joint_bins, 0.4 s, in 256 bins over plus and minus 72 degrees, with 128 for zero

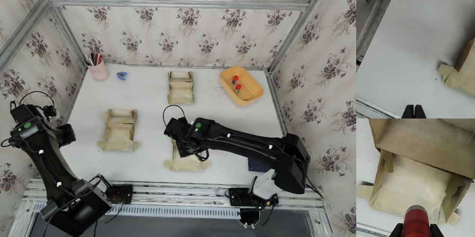R joints 62 95 74 -62 9 44, 165 -29 113, 21 4 -98, 31 -95 2, 25. L joints 43 61 58 -66 7 18, 175 440 177, 37 17 -92, 42 -91 0, 0. Camera -118 15 832, 51 0 -86, 2 -100 1

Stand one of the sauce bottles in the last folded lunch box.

128 128 127 130 129 128 59 128 128 128 128 128 128 0
